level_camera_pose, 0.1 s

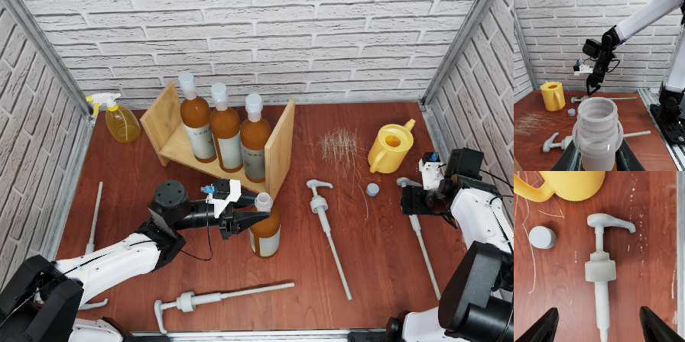R 391 796 379, 3 92 39, 100 -1 -4, 74. L -9 644 300, 100 1 10, 10 0 -100, 29. Camera 892, -3 86 52, 100 3 0
R598699345503592539600499496074 L498661325600501510510500400029

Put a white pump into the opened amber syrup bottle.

R599698342500594534600500498075 L498661325600501510510500400000
